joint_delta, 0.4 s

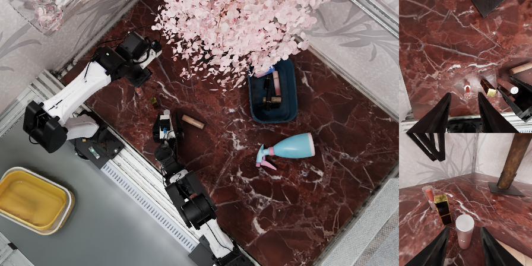R joints 75 130 49 67 29 5, 212 160 40, 69 69 -21, 71 -70 3, 56. L joints 1 71 58 -61 2 6, 252 302 142, 27 -2 -96, -9 -100 0, 47. Camera 83 -92 1336, 12 10 -99, 67 -74 1

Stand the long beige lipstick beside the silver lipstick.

R499497497511495501499 L500500500500500500499
